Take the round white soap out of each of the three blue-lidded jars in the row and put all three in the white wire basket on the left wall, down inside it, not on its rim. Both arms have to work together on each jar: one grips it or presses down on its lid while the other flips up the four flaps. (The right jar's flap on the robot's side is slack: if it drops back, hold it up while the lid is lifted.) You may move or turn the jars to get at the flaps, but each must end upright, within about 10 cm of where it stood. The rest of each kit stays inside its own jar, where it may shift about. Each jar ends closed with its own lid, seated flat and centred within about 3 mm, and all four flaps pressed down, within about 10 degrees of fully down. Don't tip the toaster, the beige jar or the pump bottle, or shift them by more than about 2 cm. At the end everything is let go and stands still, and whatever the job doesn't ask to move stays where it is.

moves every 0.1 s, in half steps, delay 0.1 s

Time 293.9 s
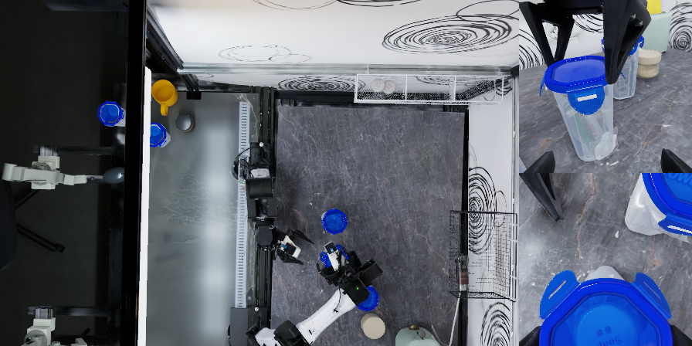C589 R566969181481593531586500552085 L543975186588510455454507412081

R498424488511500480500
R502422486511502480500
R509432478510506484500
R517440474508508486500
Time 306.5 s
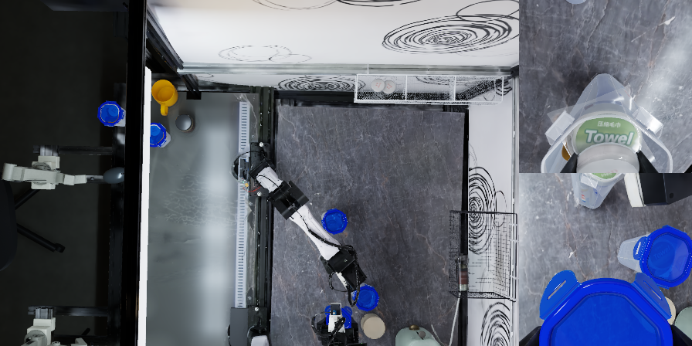C589 R566948135517591538598479505085 L567971182506599486410500456040

L502492500498500498504
L502490498
L500484498496500496500
L502480498496500496500
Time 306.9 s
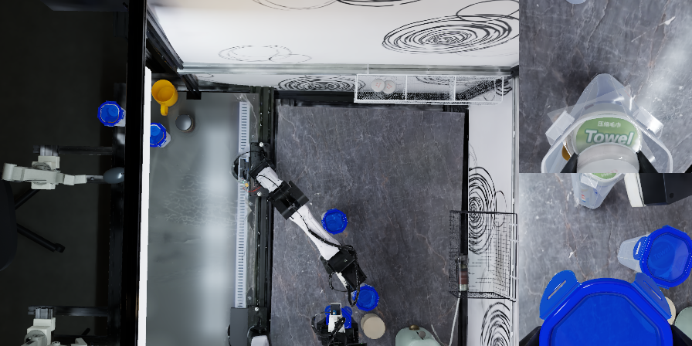C589 R566948135517591538598479505085 L567971181507599486410500456040

L500472498494500494500
L502464498492500492500
L500454498490500490500
L502442500486500488500
L502430498484500486500
L502426498484500484500
L502434498486500486500
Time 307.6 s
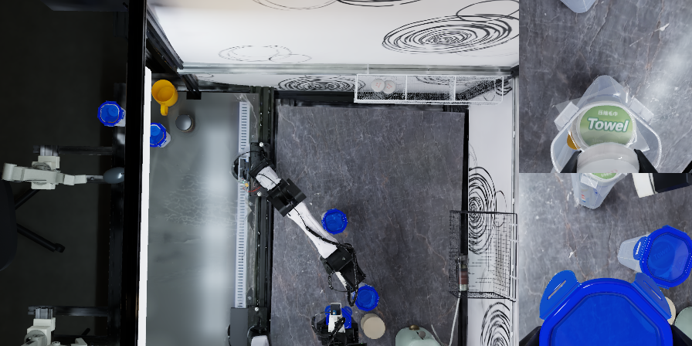C589 R566948135517591538598479505085 L567965181511598481410501456040

L502446500488500490500
L500460500490500492500
L500470502494500494500
L498474502494500494500
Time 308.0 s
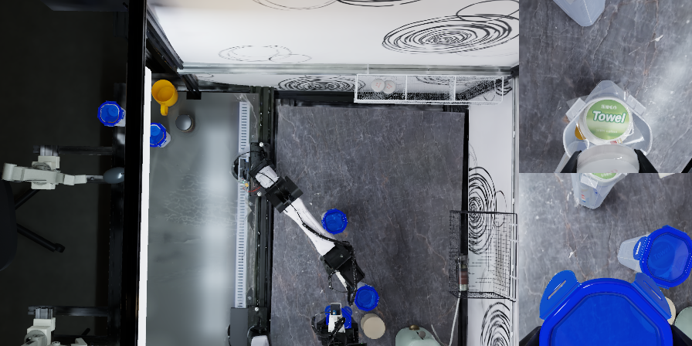C589 R566948135517591538598479505085 L567962181513597478410502456040

L498474504494500494500
L498474502494500496500
L498476502494500496500
L500480502
L500488502
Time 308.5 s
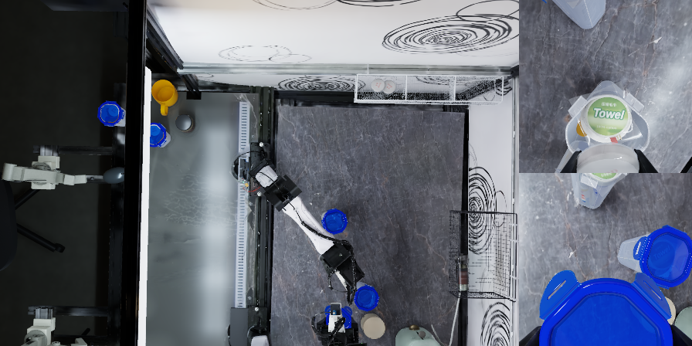C589 R566948135517591538598479505085 L567960181514596477410503456040

L500496502
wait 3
L504498506500496500500
L506492514500494498500
L509478532498488498500
L513466550496482496500
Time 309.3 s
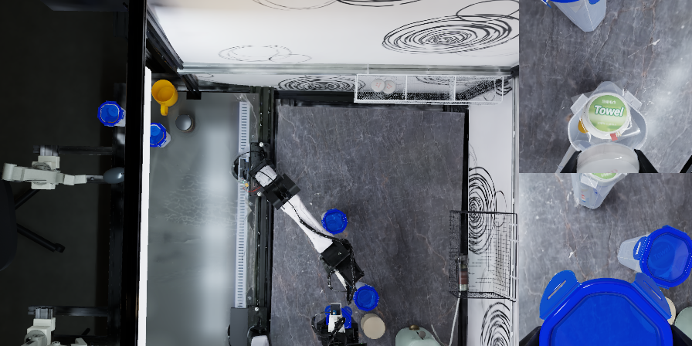C589 R566948135517591538598479505085 L567958181516596475410504456040

R500502512500496500500 L514458572496476496500
R501504524500492500500 L512458582498472498500
R501504524500492500500 L508472566500476500500
R503506542500488502500 L506476566500476502500
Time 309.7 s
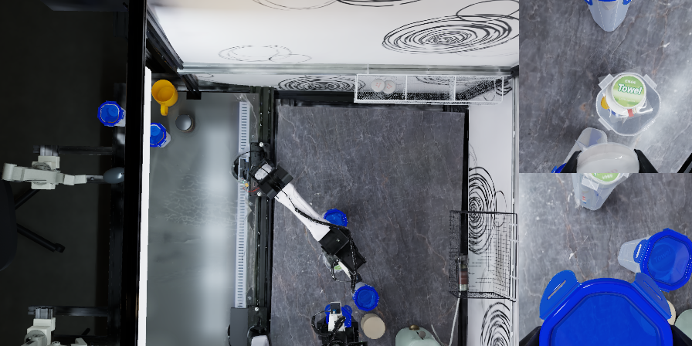C589 R566948136516591539598480507085 L570949190523593472415505448040

R505506554500484502500 L506478570500474502500
R508508564500482502500 L506476578500472502500
R512504566500482502500 L506468584498470498500
R512502566500482500500 L504468584498470498500
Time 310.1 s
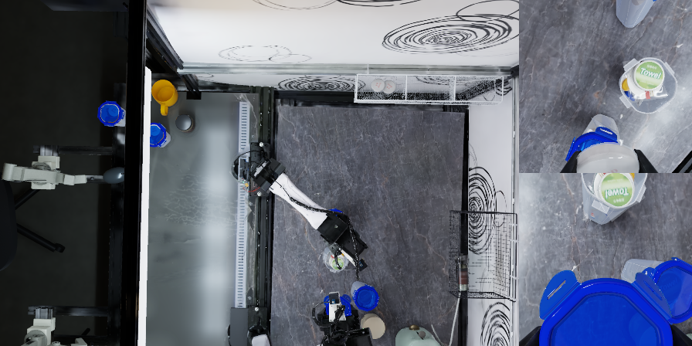C589 R566951145509591539597483518085 L572941202529592473422506438040

R512502570500482500500 L504468584498468498500
R507500548500488500500 L504484560500476502500
R507500548500488500500 L504484560498476500500
R507500552500486500500 L504480564498474498500
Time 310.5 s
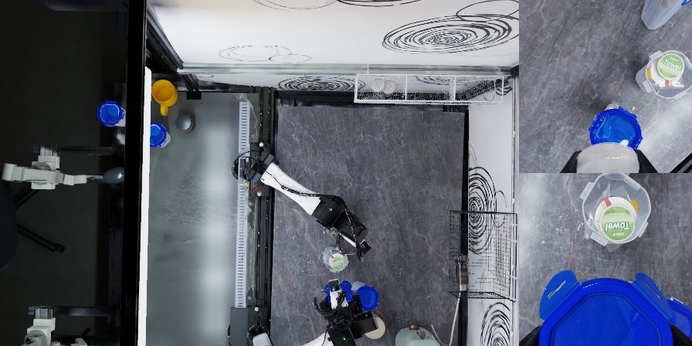C589 R568953154504592540595484527085 L572935212535590474430507429040

R508504566498482502500 L508468578496470496500
R503504550498486502500 L504476560496476498500
R503506542498488500500 L504474560496476496500
R501504538500488498500 L506470562496474496500
